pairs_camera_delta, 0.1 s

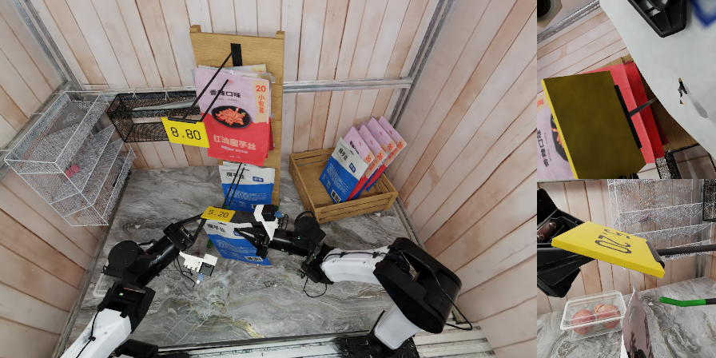R -78 133 696, -97 -23 10, 23 -66 71, 4. L -167 100 656, 67 -62 42, -27 32 91, 2. Camera 858, -1 -66 -75

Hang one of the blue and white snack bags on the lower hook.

R: position x=-6 y=-9 z=+0 rotation rx=-0.3 ry=+0.2 rz=-0.1 grip=-2 | L: rotation rx=+0.0 ry=-0.1 rz=+0.0 grip=+1
